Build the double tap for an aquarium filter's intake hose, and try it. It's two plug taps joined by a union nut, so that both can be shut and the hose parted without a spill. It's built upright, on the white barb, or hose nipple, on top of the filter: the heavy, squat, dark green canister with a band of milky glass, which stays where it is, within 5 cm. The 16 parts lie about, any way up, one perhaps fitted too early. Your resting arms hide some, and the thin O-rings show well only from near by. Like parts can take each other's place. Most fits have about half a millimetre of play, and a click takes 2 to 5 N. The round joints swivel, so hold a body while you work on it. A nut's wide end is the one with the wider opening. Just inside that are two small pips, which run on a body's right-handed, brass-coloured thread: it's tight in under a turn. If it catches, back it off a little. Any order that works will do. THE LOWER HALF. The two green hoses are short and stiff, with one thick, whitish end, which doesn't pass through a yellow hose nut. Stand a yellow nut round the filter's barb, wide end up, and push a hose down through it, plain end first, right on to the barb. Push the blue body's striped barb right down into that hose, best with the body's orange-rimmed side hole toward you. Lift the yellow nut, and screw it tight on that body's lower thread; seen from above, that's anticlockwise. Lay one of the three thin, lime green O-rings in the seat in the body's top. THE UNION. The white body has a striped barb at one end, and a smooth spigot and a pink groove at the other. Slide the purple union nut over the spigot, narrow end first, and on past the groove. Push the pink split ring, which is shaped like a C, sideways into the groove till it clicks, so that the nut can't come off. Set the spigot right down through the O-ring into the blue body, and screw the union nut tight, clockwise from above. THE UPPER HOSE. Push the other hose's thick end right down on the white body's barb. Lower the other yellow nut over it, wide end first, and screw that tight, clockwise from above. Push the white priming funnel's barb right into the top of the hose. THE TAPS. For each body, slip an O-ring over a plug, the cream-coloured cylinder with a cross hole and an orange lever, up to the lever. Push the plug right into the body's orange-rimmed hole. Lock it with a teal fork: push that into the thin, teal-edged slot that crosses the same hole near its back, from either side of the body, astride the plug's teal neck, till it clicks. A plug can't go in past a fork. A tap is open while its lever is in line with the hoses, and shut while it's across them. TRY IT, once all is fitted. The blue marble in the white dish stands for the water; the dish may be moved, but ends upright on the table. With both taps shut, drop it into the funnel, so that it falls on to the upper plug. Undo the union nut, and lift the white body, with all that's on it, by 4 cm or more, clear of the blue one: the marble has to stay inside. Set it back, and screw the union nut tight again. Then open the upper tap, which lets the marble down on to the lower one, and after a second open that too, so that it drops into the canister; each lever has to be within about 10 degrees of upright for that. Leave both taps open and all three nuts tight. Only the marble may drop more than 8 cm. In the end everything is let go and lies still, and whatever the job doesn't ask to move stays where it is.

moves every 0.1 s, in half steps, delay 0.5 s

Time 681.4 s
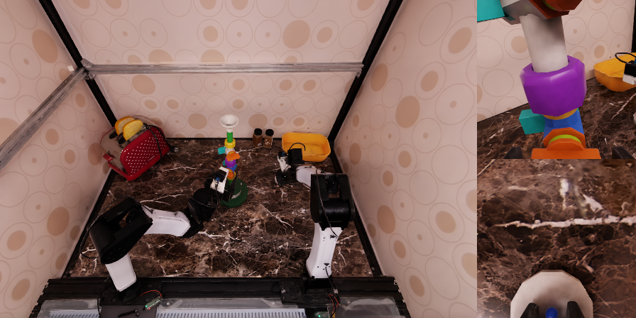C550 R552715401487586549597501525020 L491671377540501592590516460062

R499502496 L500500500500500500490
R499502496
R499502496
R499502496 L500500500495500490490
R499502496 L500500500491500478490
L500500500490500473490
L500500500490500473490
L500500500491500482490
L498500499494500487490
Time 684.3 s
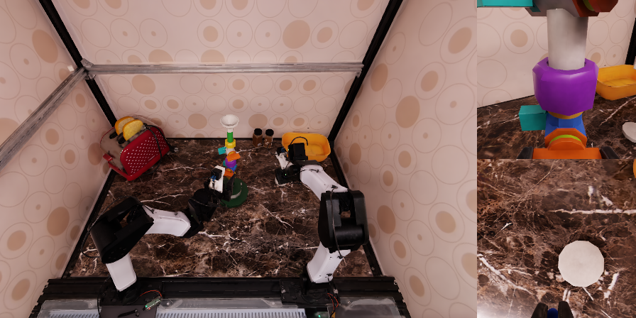C550 R545692388480584550595503532007 L491671377540500592592499460045

R452340479533498514500
R450334480537498515500
R451334483537498515500
R453338484535500514500
R454336486535500516500
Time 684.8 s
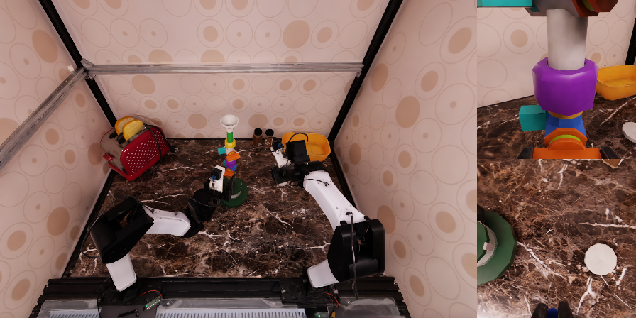C550 R536673379473578557592504538007 L491671377540500592592499460045

R452336485535500516500
R453340488535500516500
R455346490533500516500
R456360497530500517500
R459372503526500516500
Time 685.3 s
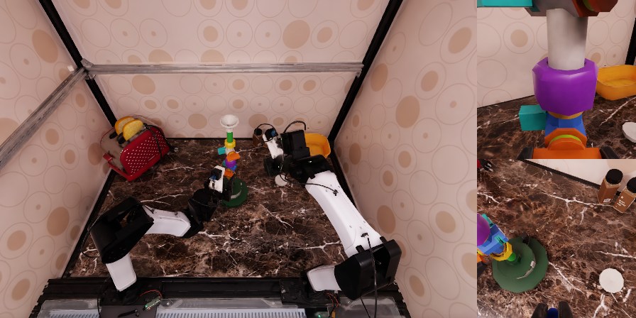C550 R524649375464567565589503546007 L491671377540500592592499460045

R461382503524500515500
R463384504524500515500
R467390503524502515500
R470394502523502514500
R471406511520502515500
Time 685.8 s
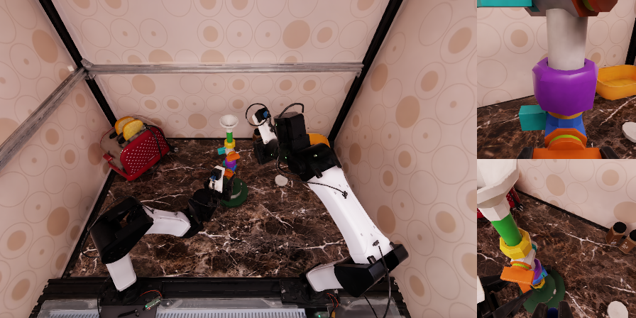C550 R512623371455553572585501552007 L491671377540500592592499460045

R470414519518502515500
R473434529516502514500
R475444536516504514500
R479456537516504514500
R480454538517504517500
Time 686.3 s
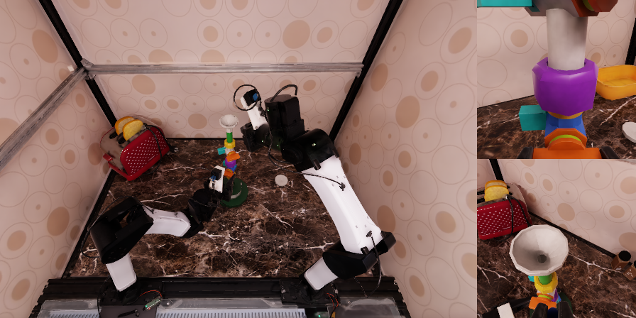C550 R503607371449545574582499557007 L491671377540500592592499460045

R484460533517504517500
R486456529521506518500
R491456525521506518500
R495462520517506517500
R500456511517504517500
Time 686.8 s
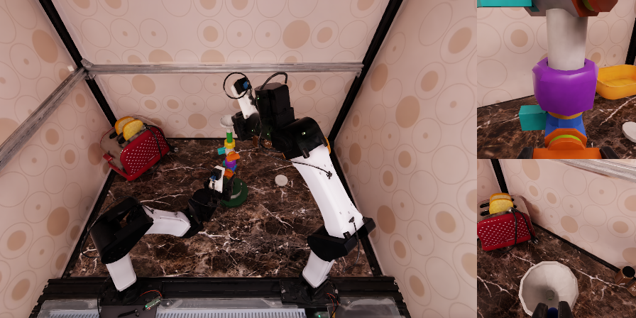C550 R497603377448543574581499558007 L491671377540500592592499460045

R502450507519504517500
R505454504518506515500
R508462501514506513500
R508464501512506513500
R509464499512504513500
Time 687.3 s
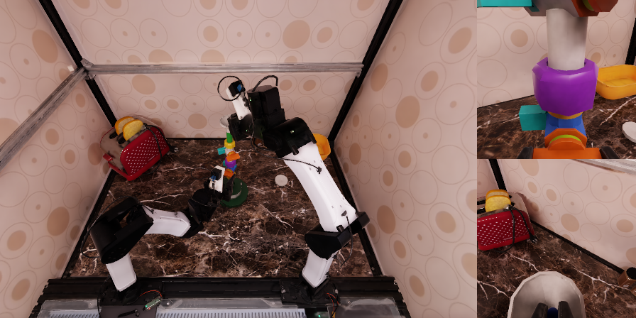C550 R493608381448543574581499558007 L491671377540500592592499460045

R508464501511504512500
R509464499511504510500
R508464501509506510500
R508464501511506510500
R508466501509504510500
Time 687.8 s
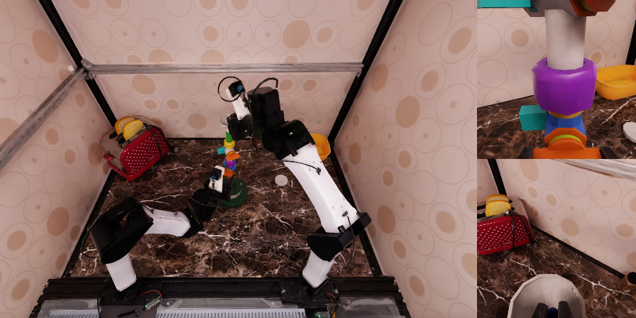C550 R493608382447540575581499558007 L490671377540500592592499460045

R507466498509504510500
R507466498510502508500
R505472498508502507500
R503482499505502504500
R500494500
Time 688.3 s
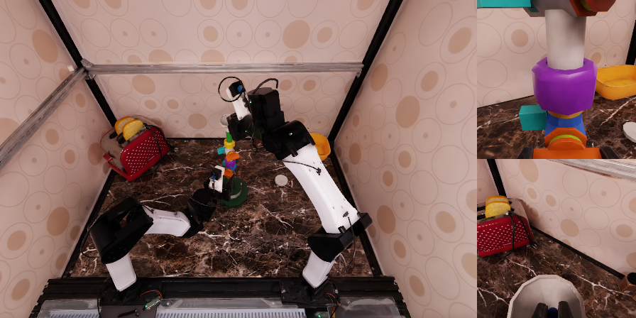C550 R493608382447540575582500557007 L490671377540500592592499460045

R499504504
R497506503
R497506503
R497506503
R497506501
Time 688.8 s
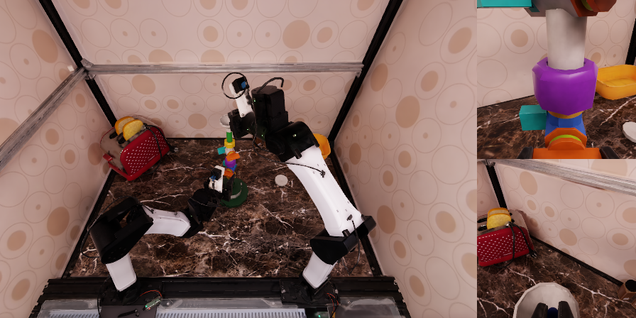C550 R494603381447534578583501556007 L490671377540500592592499460045

R497506501
R497504501
R497504501
R497506501
R497508501
R497508501
R497508501
R497506501
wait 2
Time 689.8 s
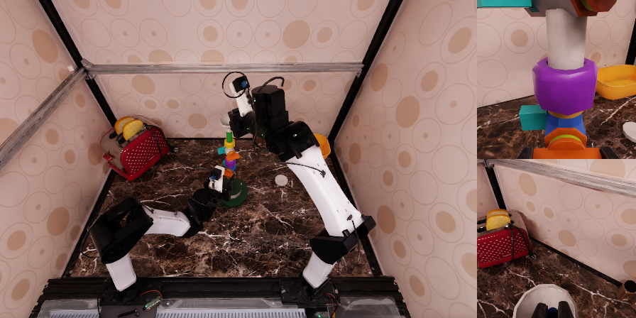C550 R494602382447534578583500556007 L490671377540500592592499460045

hold
R496500501
R492500504503502503500
R489504502502500501500
R486508504
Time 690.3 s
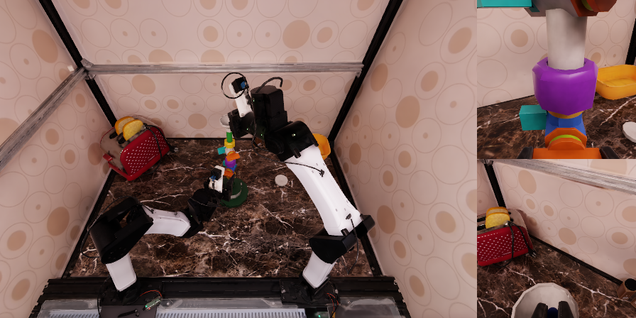C550 R494603382447535578583500556007 L490671377540500592592499460045

R489506502
R492506504
R496504505
R498500506501500503513
R498498506501500503513
R499498504501500503508
R499500504
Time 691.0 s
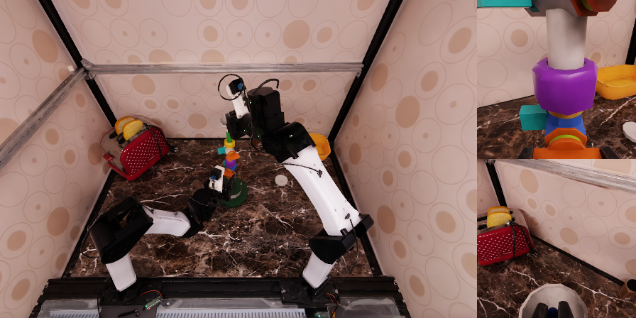C550 R492604381447535577583500556007 L490671377540500592592499460045

R499502504
hold
hold
hold
hold
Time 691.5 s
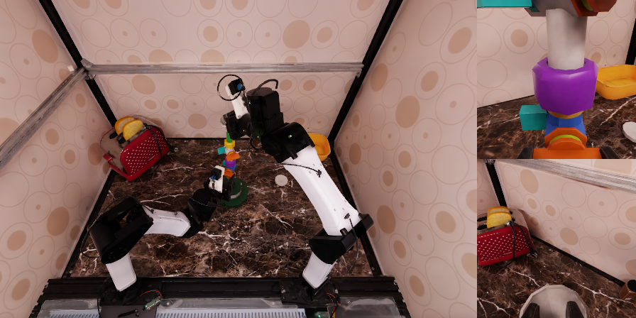C550 R492604382447534578583500556019 L490671377540500592592499460045

hold
hold
hold
hold
hold
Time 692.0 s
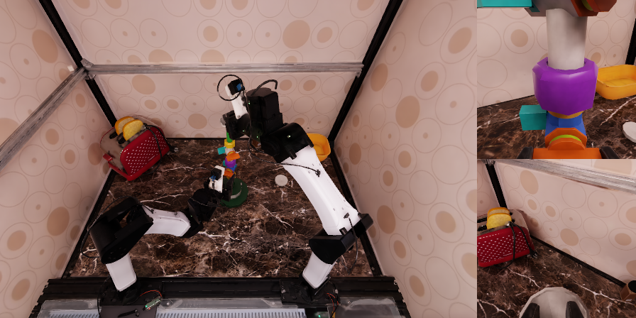C550 R491605382447534578583500556019 L490671377540500592592499460045

R509498486498500499500
R517498474497500497500
R525488460498498499539
R534474444500494500539
R540460429505484504520
R538456420506472506500
R537464420507462509500
R534470427511456510500
R526484431514450509500
R521486433518446510500
R518494436519442511500
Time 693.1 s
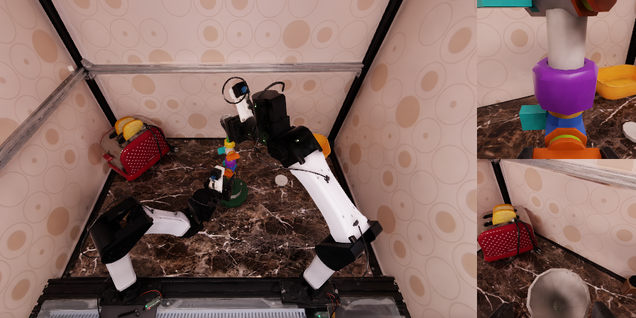C550 R496602374443534575580502560057 L490671377540500592592499460045

R517500438523440512500
R514516448525438513500
R511528457527436514500
R504540472527438514500
R498546482528442512500
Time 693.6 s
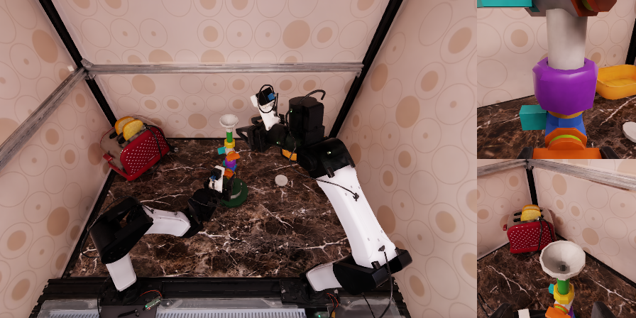C550 R505602366428528563567505574057 L490671377540500592592499460045

R493532483528452510500
R492538493525458509500
R492548504521462507500
R493564514516464508500
R494548511513472507500
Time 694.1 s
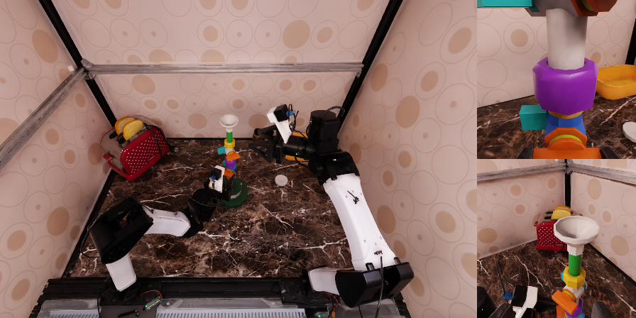C550 R511613364411518541543506590057 L490671377540500592592499460045

R493550513511474506500
R493548513513476507500
R493558519511476506500
R491574525505476504500
R491574526503476503500
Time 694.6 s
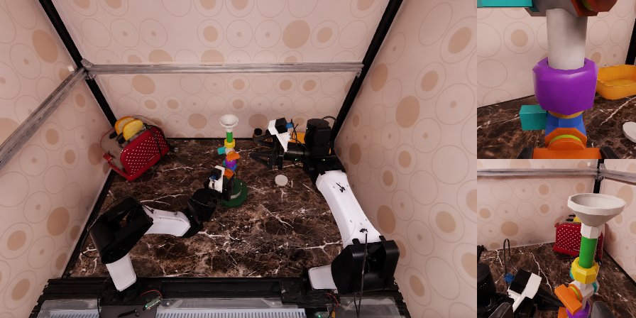C550 R511625366403511522523501597057 L490671377540500592592499460045

R492558518505478504500
R490556518504480506500
R488550517506478506500
R490534511506482506500
R490532516502484505500
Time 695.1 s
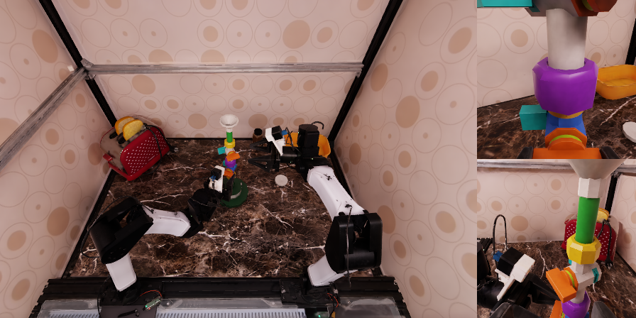C550 R509638372401508510510499599057 L490671377540500592592499460045

R491524514501486504500
R489518513501488504500
R487520512499488504500
R485518507501490504500
R483512507503490503500
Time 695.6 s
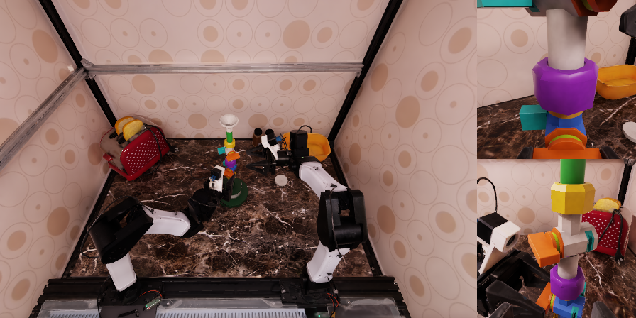C550 R508652377400506502502501600057 L490671377540500592592499460045

R483508505505492504500
R487502502503492503500
R485500501501492504500
R484504498495492502500
R480506497493492502500
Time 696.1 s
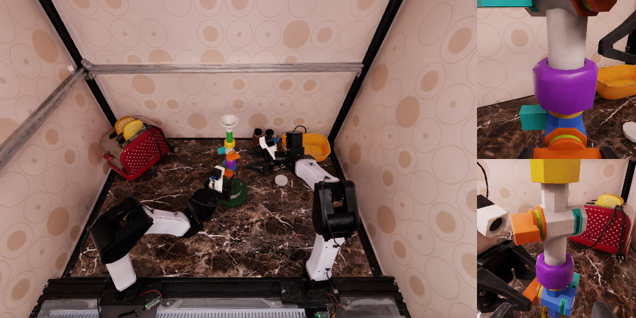C550 R507657381400506499499500600057 L490671377540500592592499460045

R479510495489494500500
R485506495491494501500
R491506497491496501500
R495510496491496501500
R495512496491496501500
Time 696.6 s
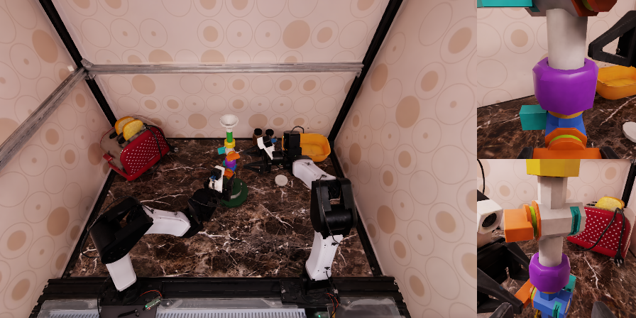C550 R505658383400505497497496600057 L490671377540500592592499460045

R496514494489496500500
R496514494489496500500
R496512494492496499500
R496508494494496500500
R498502495
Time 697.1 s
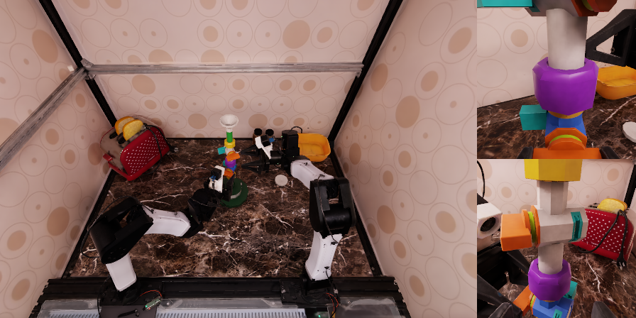C550 R503658383400504496496496600057 L490671377540500592592499460045

R499496497
R500494500
R499494502
R499494502
R499492502
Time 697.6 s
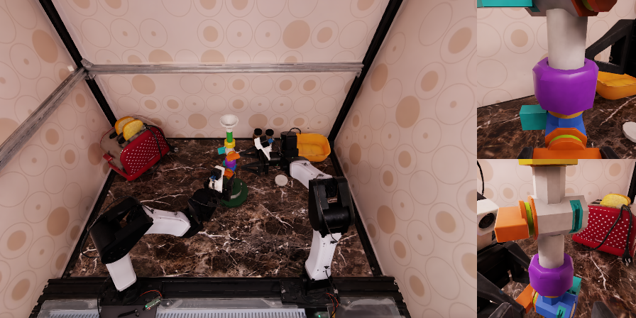C550 R503660382400504495495502600057 L490671377540500592592499460045

R499494502
R499496502
hold
hold
hold
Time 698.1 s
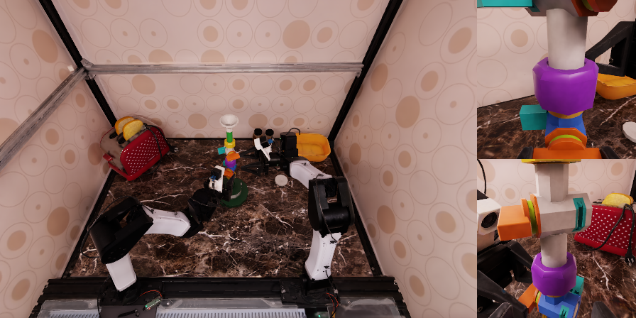C550 R502660382400504494494502600057 L490671377540500592592499460045

hold
R483494507502512501500
R468488512503522503500
R471490511503522503500
R472482507503518503500
R478476507506516502500
R478488501502512501500
R480494497497510501500
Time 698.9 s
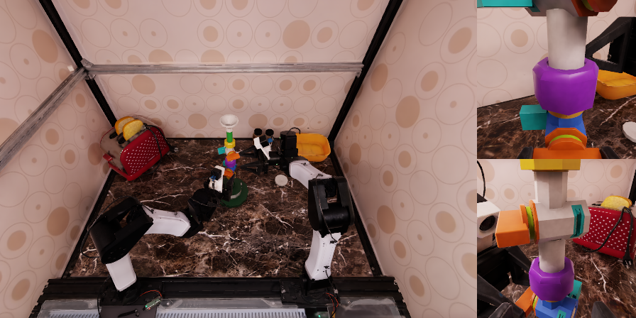C550 R500661382400504496496501600057 L490671377540500592592499460045

R490494499497508501500
R494496500497508501500
R492498499498506499500
R488500498
R484502497
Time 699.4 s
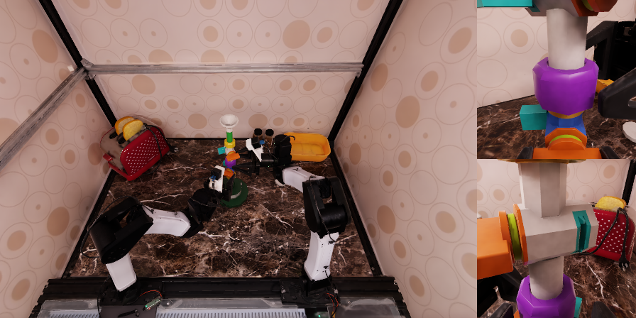C550 R494660382400503500500500600057 L490671377540500592592499460045

R490502499
R496502501498506499500
R501502504498506499500
R502502505498506499500
R502502505498506499500
